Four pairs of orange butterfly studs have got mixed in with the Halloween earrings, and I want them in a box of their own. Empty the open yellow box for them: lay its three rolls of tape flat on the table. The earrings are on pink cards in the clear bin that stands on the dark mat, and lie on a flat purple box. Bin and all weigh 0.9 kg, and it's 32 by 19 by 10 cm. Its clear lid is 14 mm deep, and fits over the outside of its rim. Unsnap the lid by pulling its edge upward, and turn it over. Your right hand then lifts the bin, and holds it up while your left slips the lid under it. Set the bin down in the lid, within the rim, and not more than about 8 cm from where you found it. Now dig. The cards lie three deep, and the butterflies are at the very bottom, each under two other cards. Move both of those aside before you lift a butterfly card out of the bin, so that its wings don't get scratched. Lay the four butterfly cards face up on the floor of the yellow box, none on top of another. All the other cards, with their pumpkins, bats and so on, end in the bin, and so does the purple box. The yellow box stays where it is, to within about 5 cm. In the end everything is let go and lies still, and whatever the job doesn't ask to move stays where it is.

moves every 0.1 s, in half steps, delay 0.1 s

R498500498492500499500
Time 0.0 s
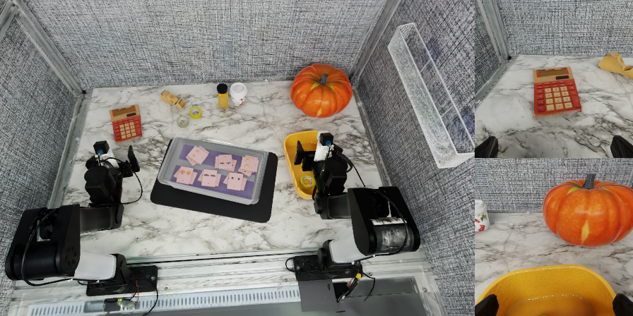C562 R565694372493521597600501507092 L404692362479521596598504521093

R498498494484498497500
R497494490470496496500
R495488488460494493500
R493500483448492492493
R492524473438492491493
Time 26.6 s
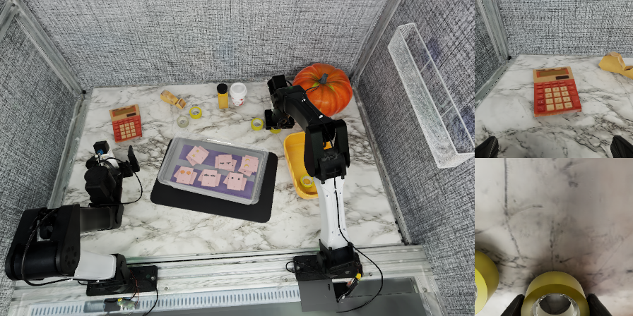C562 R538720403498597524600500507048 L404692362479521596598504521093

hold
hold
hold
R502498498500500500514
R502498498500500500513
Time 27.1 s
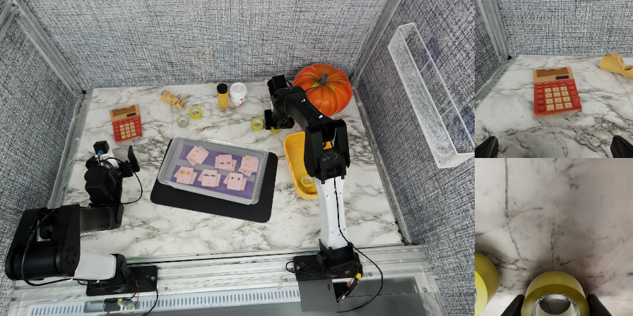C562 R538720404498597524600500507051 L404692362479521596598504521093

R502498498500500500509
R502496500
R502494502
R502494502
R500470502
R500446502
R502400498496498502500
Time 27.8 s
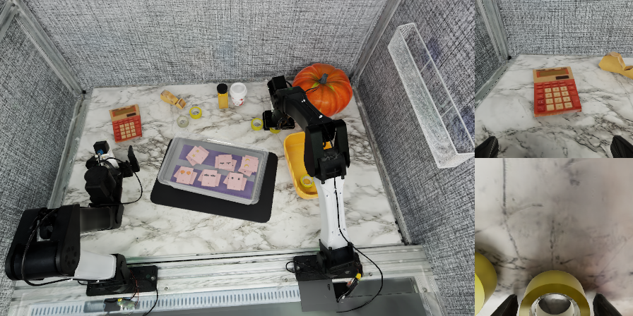C562 R538720403499597523600500507060 L404692362479521596598504521093

R502360496494496504500
R515352467490494503500
R529378428478494502500
R546442389468494498500
R551460381472494500500
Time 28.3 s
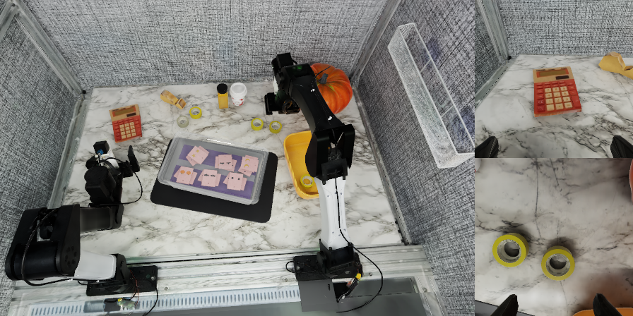C562 R539697400496598520599502511060 L404692362479521596598504521093

R546464391482494503500
R539466405490494503500
R534476416494494506500
R534486418496494506500
R526488444498494506500
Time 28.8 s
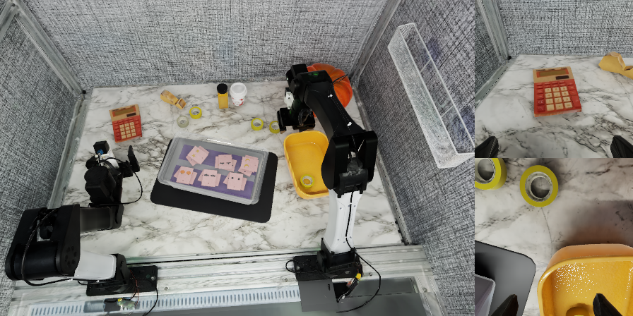C562 R548695378495600506599504513060 L404692362479521596598504521093

R526486448500494504500
R526488444500494506500
R532492424496494506500
R526486442498496504500
R526486444500496504500
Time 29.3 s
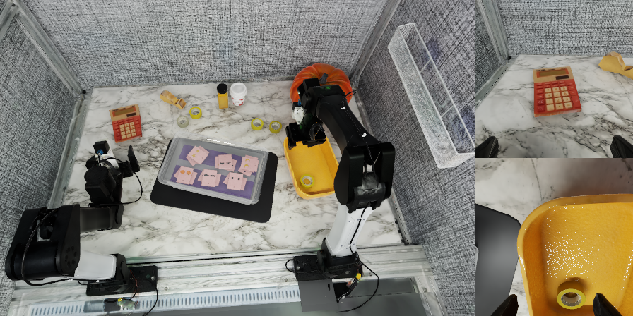C562 R555696365493600501599506516060 L404692362479521596598504521093

R527490436498494504500
R534496418494494506500
R527492438496496504500
R522500445498496504500
R518510449496494504500
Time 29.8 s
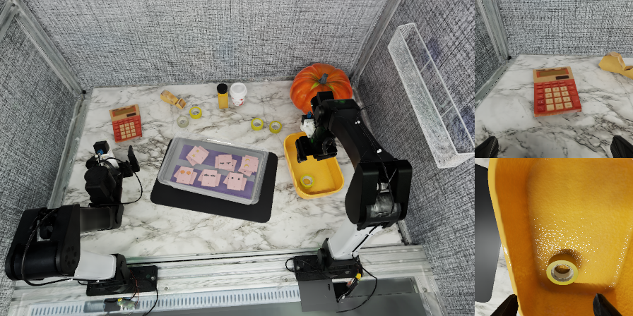C562 R560697354492600500598508518060 L404692362479521596598504521093

R518516445494496506500
R515506465
R505508482
R500512494
R498518494
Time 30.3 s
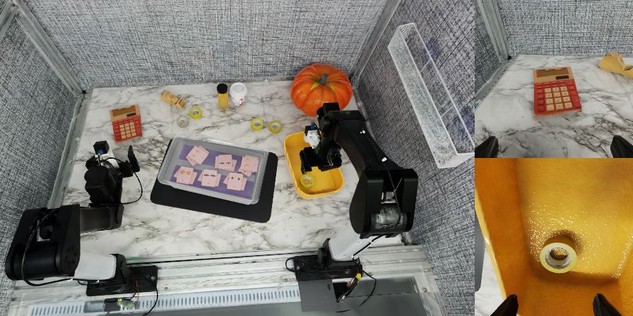C562 R563701347491600496598510519060 L404692362479521596598504521093

R498516496
R500512498
R500508500
R500508498
R500510496
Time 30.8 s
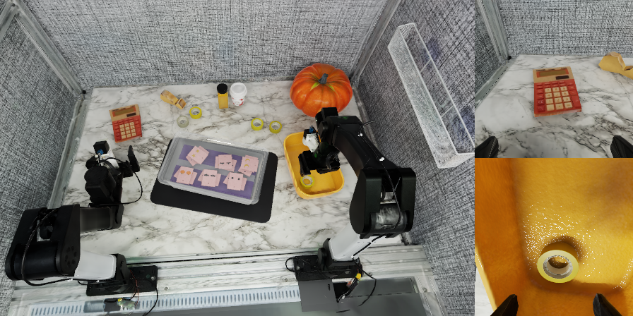C562 R563705347491600497598510520060 L404692362479521596598504521093

R500510496
R500506496
hold
R500500496
R500500494
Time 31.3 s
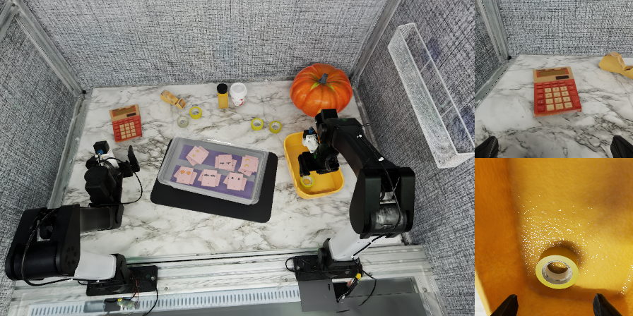C562 R563706348490600498598510520060 L404692362479521596598504521093

R498500494
R498500494
R498500494
R500500494
R500500494
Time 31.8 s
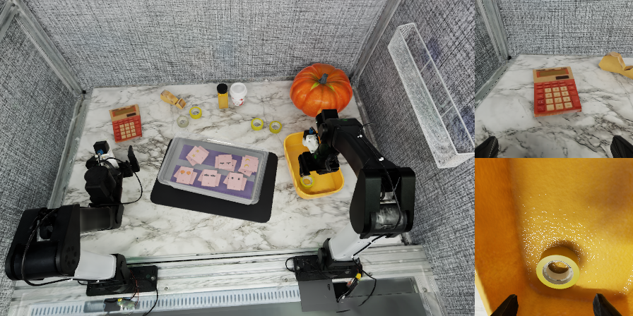C562 R563706347490599498598511519060 L404692362479521596598504521093

R500500496
hold
hold
hold
R500498500502492500500
R500498500504484500500
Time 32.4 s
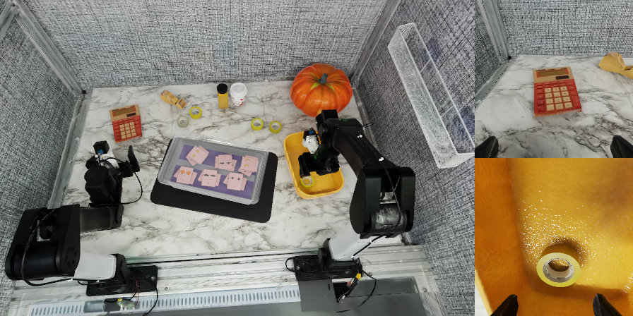C562 R563706347490599497597511520060 L404692362479521596598504521093

R500498500506468502500
R500498500508458505500
R500496502510450507500
R498494504512446507500
R496494506514444507505
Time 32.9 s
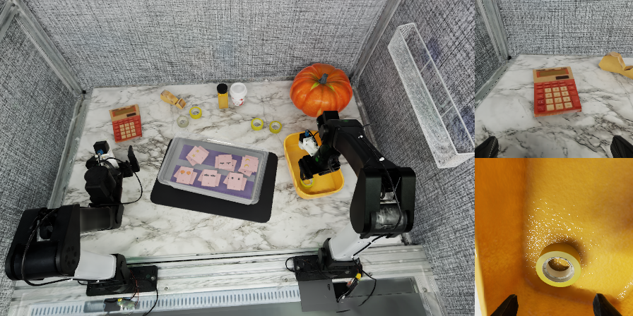C562 R563707346488599496590513541060 L404692362479521596598504521093

R496492506516442507505
R496492506515442509500
R495492508515442509500
R495492508515442509500
R495494508515440509500
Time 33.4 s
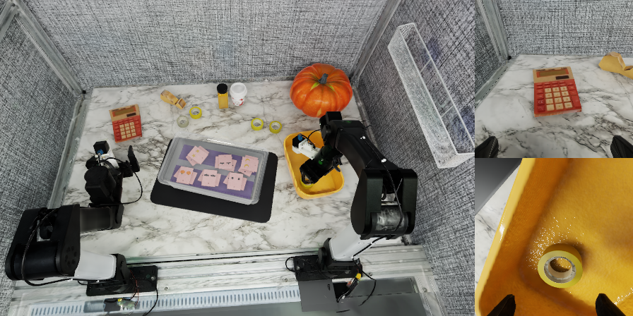C562 R563707345485599496571514569064 L404692362479521596598504521093

R496494506515440509500
R494494506515442509500
R494494506515442509500
R494494506513442509500
R494494504513442509500
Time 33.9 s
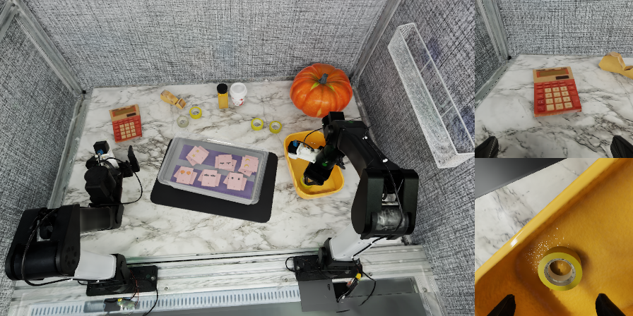C562 R563707346481598496543511590064 L404692362479521596598504521093

R494494504513440509500
R494494504513440509500
R494494502511442509500
R494496502509442509500
R494496502509444509500
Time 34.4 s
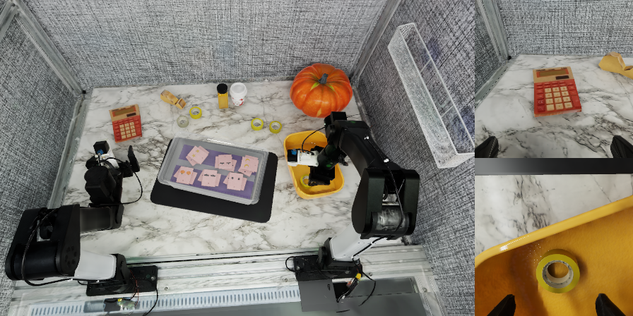C562 R563706346479598497509506599064 L404692362479521596598504521093

R496504504507450509500
R496512504505456508500
R496526504504466506500
R494536506504474506500
R496532506504484504500
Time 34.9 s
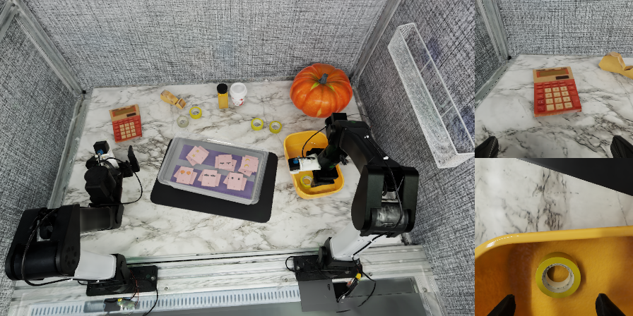C562 R563709346477597495484502599064 L404692362479521596598504521093

R496534504502490504500
R496532506502494504500
R496532506
R496530504
R496526504
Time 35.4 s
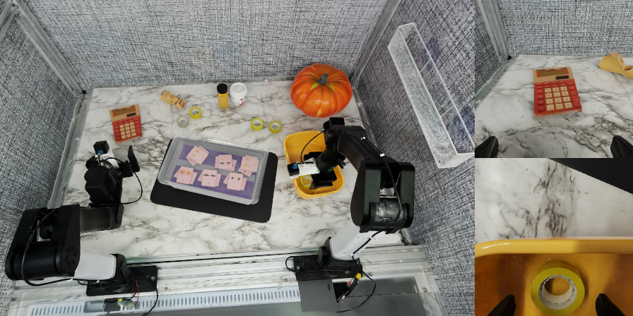C562 R563714346476597494480501598064 L404692362479521596598504521093

R496524504
R496526504
R496522502
R496518502
R496516502
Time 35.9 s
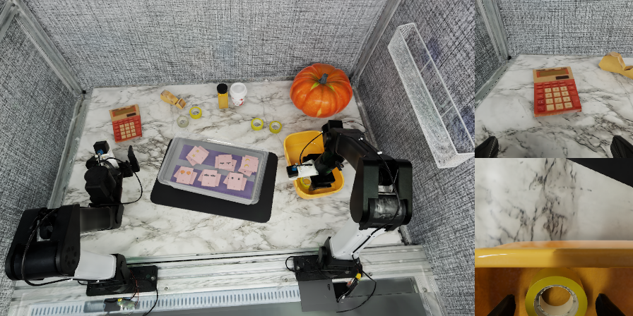C562 R563717346476597495480500598064 L404692362479521596598504521093

R496514500
R496512500
R496510498
R496510498
R496510498
R496508498
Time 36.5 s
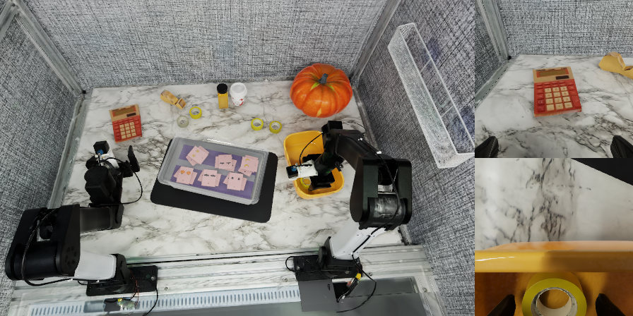C562 R563718346476597495480500598064 L404692362479521596598504521093

R496506498
R498504500
hold
hold
hold
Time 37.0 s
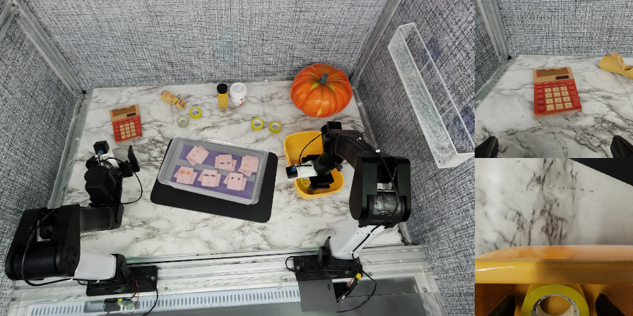C562 R562719346475597494480501598064 L404692362479521596598504521093

R500500500500500500477
R500500500500500500477
R500500500500500500487
R500500500500500500493
R500500500500500500493
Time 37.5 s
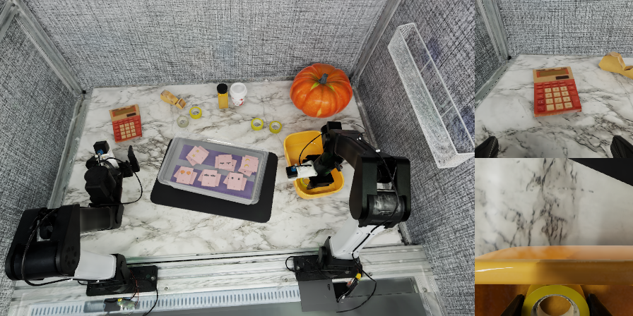C562 R562719346475597494480501598048 L404692362479521596598504521093

R500500500500500500493
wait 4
R500482500
R500464500
R500424500500512500490
R502386504502524498490
R495366512504540498490
R489364511500550500490
R470400522496554500490
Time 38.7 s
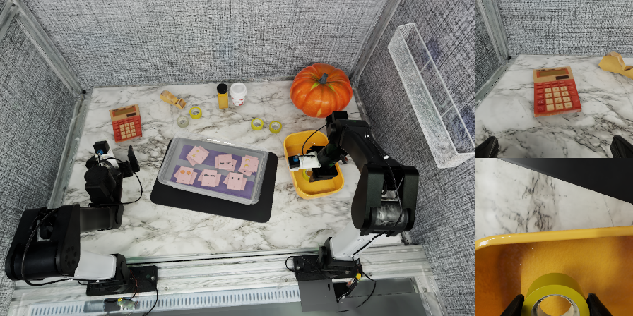C562 R562702349475597501493498600048 L404692362479521596598504521093

R455434535492554501490
R449458534492544501490
R448478546494542502490
R448488556496542500490
R441488568498544500490
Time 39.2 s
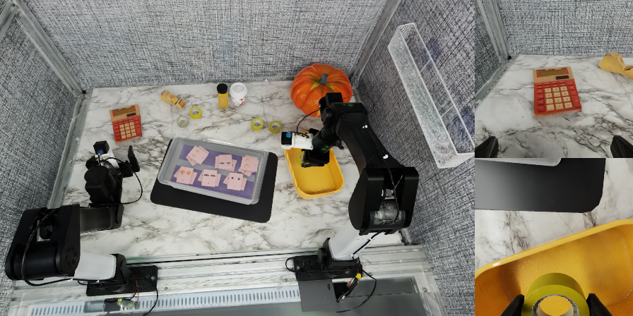C562 R554695357474597503518502598048 L404692362479521596598504521093

R457486559502534498490
R459484565504536496490
R459486569506538496490
R446486580506540496490
R457488561506532496490
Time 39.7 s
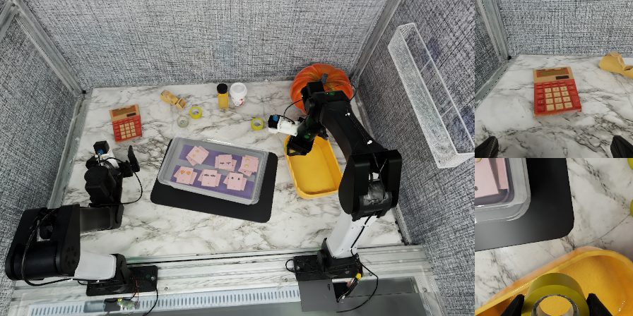C562 R544695367475597505537504593048 L404692362479521596598504521093

R459492563506534496490
R457496569506536496490
R448500580506540496490
R444516580506540496490
R448528576506542496490
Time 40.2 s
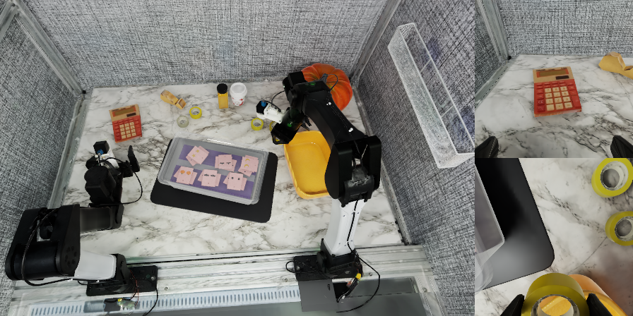C562 R534697379478597509554505584048 L404692362479521596598504521093

R452532573508542497490
R459544567510538497490
R465546560512532499490
R474534548512524499490
R483532539512516499490
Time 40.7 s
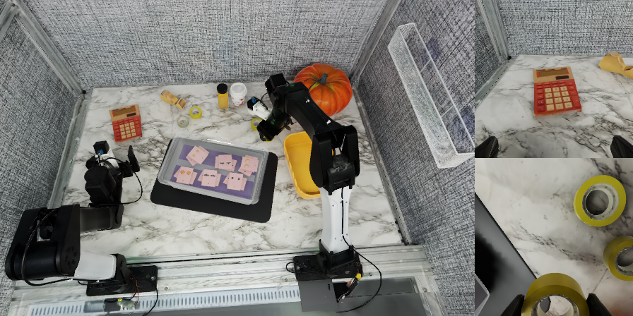C562 R528708387482598511569505572048 L404692362479521596598504521093

R488530529512510499490
R490532523512506499490
R491530517510504499490
R491526519510502497490
R491520519510502497490
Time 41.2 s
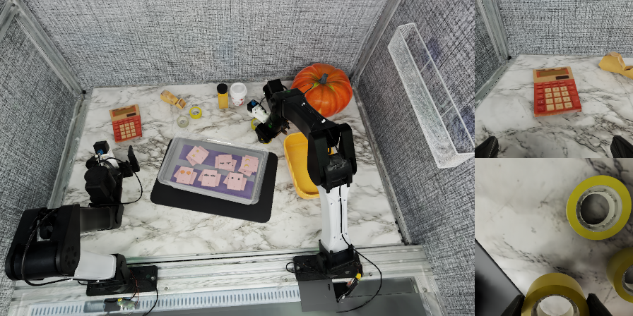C562 R527715388482597513571504570048 L404692362479521596598504521093

R491518519510502497490
R491520515508502499490
R491518515508502499490
R491516515508502499490
R491514513508502499490
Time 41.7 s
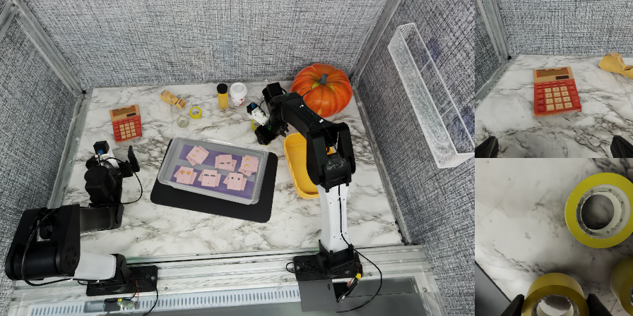C562 R527718389482597514571504570048 L404692362479521596598504521093

R491510513506502498490
R491506513506502498490
R491502513506502498490
R491500515508502499504
R491498515508502499500
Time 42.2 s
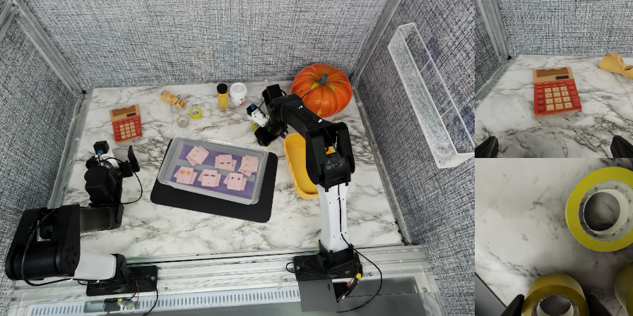C562 R527720389482597513571504570048 L404692362479521596598504521093

R491498513508502499490
R493500512506502498490
R495500508
R500500504
hold
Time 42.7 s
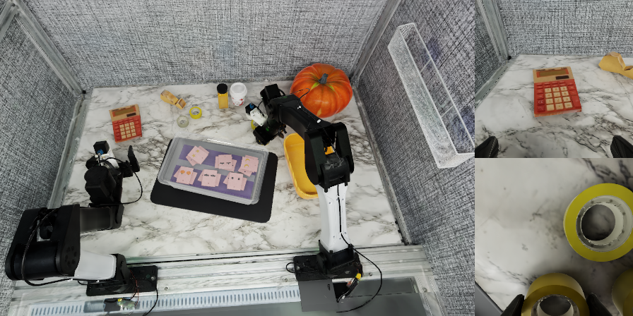C562 R526719390482597517572501569048 L404692362479521596598504521093

hold
hold
hold
R500500500500500500514
R500500500500500500512
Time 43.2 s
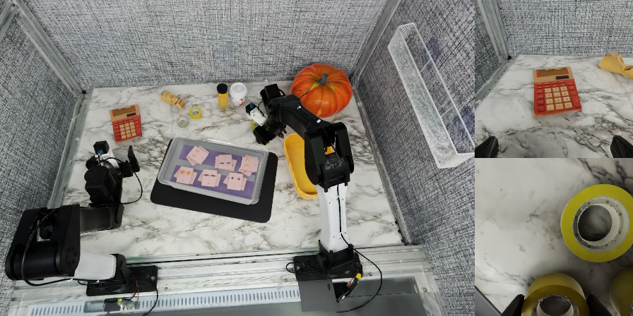C562 R526719390483597517572501569050 L404692362479521596598504521093

R500500500500500500509
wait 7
R500478500 L504498504500506506500
R500456500 L507496509499512512500
R500426498498510500500 L515494513498520522493
R500400500500520500500 L519492519498526528493
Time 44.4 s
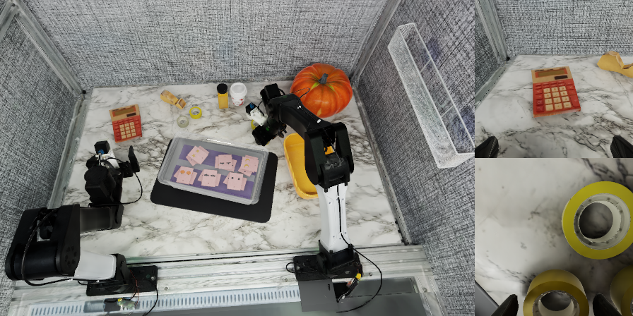C562 R526717390483597516573501569059 L405693362481521596598508517091

R500402498500522500500 L519490519500526528500
R504402474500532500500 L520488522502530530495
R509398455500538500500 L524488522501534534495
R509406455500534500500 L523488520502530530500
R512410445502538500500 L527484518504532532495
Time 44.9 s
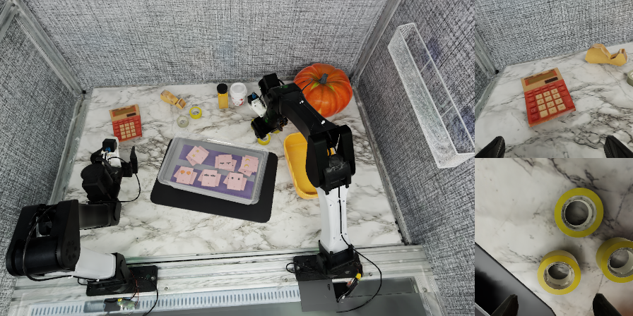C562 R526704388487597518583501555059 L408692365494520598597524501083

R517422435500542500500 L529490516503534534495
R517440437498536498500 L523494514504528528500
R517444431500538498494 L525496514504530530495
R518450425502542500494 L527494514506532533495
R519460433500538500500 L523490512508528529500
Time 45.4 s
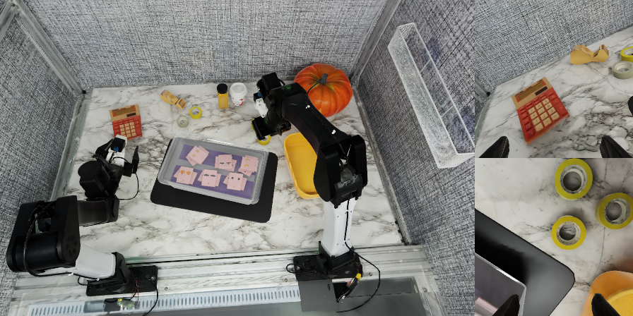C562 R527696376492598518593501536054 L412692367507519598590540486074

R517464433502540500491 L525492512508530531495
R517470431504542500491 L527494508510532533500
R519480431504538498495 L523492510510530529500
R517476431506540500491 L523494508510530529500
R517474431508544501491 L528494506512534531500
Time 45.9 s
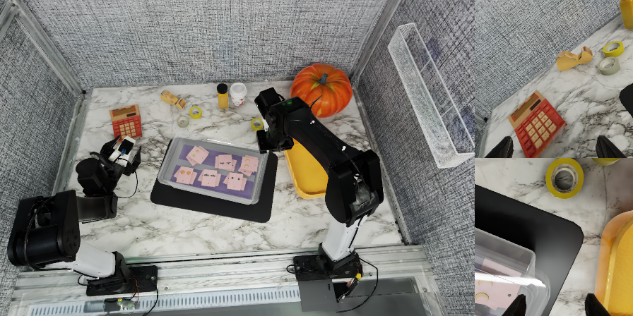C562 R529694361497599517599500515043 L415692368520518596579555473069

R517478439508538501495 L524494506512530527500
R517478435506540500493 L528496504514534529491
R519480431506544500493 L532498502516536533491
R521484429504542498492 L534498501519542536491
R521482433504538498495 L536500497521544538495
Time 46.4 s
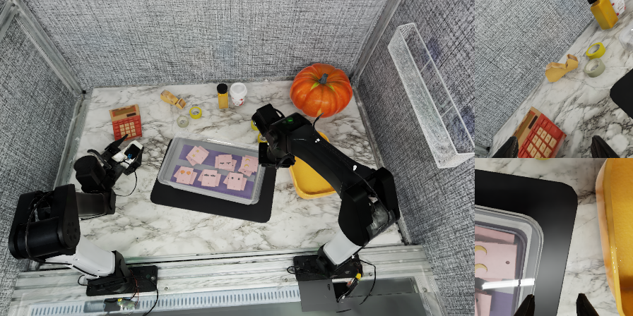C562 R530694347501599517600500493030 L420692368535517592562569464059

R519482455504530498500 L536502495523546538493
R520486469504524498500 L539504491523546538495
R519486483504516498500 L539506489525546536493
R517486489504510498500 L539508485528546534495
R513484493504506498500 L538514481528548532493
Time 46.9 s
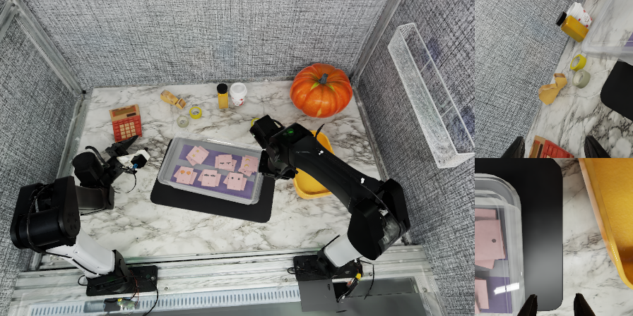C562 R531694341503599517598500480028 L426693367554515583536585462048

R513484493504504496500 L536514479530548530495
R513486493504502496500 L534512474532548528493
R513486493 L534512472532548524495
R510486495 L534514468534548523493
R508492497 L532516468533546520495
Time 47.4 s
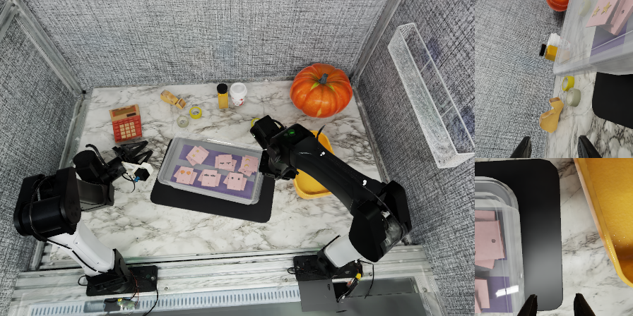C562 R532692341504598519598500478028 L431696364572511568512595472038

R504498498 L524512472525536514500
L520510473523532512495
L516510477519528507500
L514514477518526507500
L509512481512520503500
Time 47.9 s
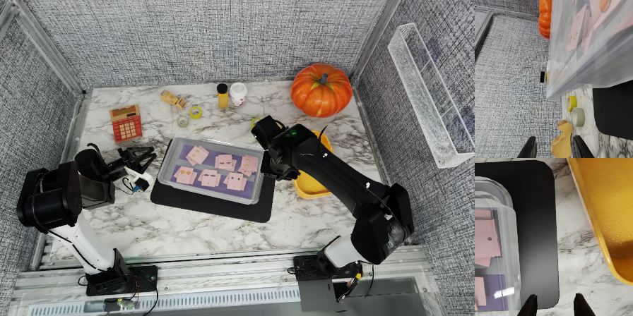C562 R533691340505598519598499478028 L435698361583508556500599486031

L509510481512520503500
L509512481512520503500
L507512482510518503500
L505512484506516500500
L503512486502512498500
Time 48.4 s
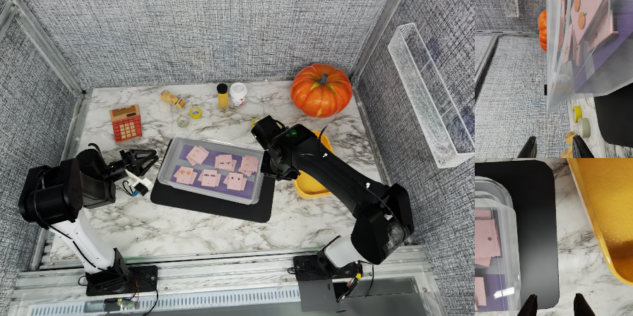C562 R533691340505598519598499478028 L436698359587506549495600496031

L503512488498510498500
L501510490496508498500
L501508492496506498500
L500508494494504498500
L498508494494504496500
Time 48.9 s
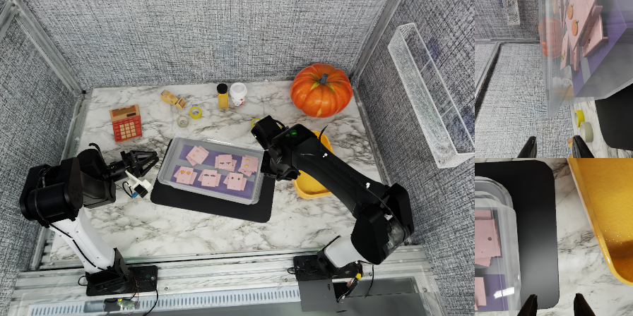C562 R533691340505598519598499478028 L437699358588506546495600498031

L498506496494502498500
L498506498494502498500
hold
hold
hold
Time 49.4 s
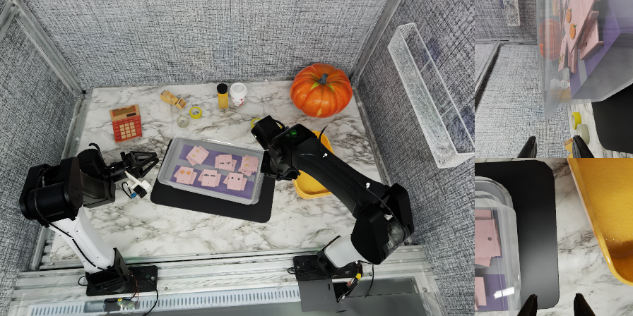C562 R533691340505598519598499478028 L437699357589506545496600495031

hold
hold
R502508500 L508500499502502500500
R502514500 L514498497502506500500
R504528500 L526498496502512500500
R506534502 L536500495500516500500
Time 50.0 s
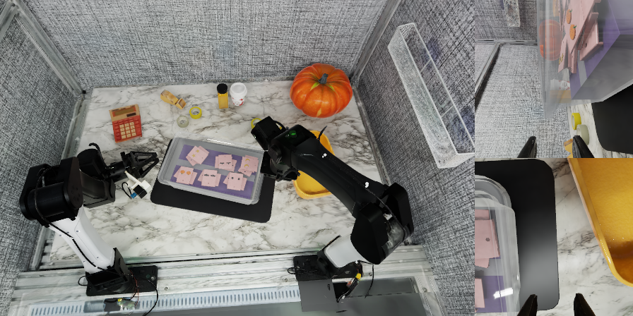C562 R533693340505598518598499478028 L437699357590505544496600496031

R506526504 L535500495500514500500
R503522508 L531502494498512500500
R503520508 L527502494500510500500
R504522506 L527500494500508500500
R506516506 L522500496500506500500
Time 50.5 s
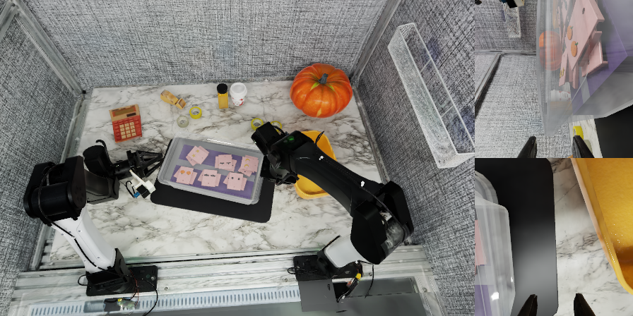C562 R534699340505598518598498479028 L442699357593505537496600496031

R505514508 L518500495
R505516508 L518500495
R506516504 L518500495
R506514502 L518502495
R506510504 L516506495
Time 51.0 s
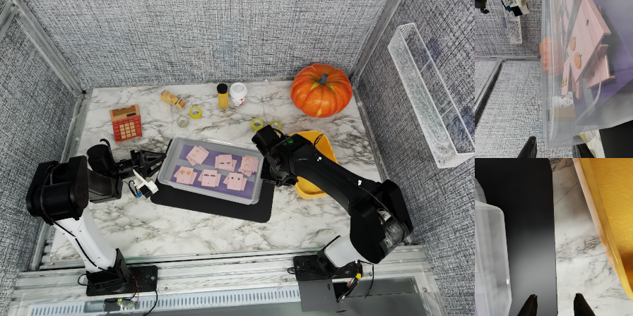C562 R534701340505598519598499479028 L445698356594505535496600498031

R506506504 L514506497
R506504504 L512508499
R506502502 L510508499
R506502502 L510508499
R506502502 L510508497
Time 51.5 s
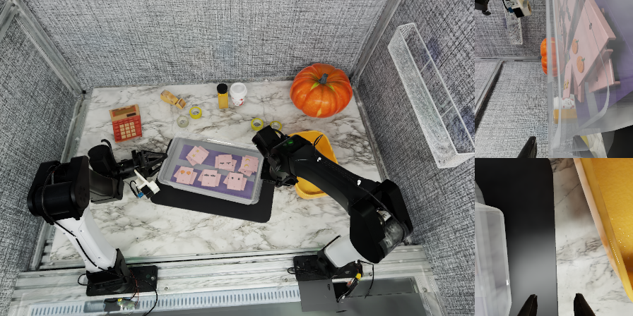C562 R534702340505598519598499479028 L446698356593505535495600498031

R504502500 L510508497
L510508497
L508506497
L508504495
L506502494
